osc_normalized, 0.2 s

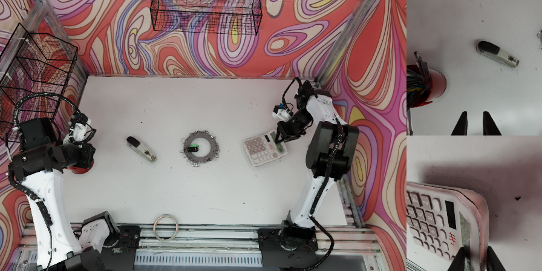R 360 -313 67, -11 31 -94, 29 -90 -33, 21. L 218 344 238, 56 -10 -82, -18 -98 0, 15. Camera -123 -5 932, 50 0 -87, 1 -100 1

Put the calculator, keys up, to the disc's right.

[0.022, -0.018, -0.056, -0.004, -0.005, -0.035, 1.00, 0.000, 0.000, 0.000, 0.000, 0.000, 0.000, 0.65]
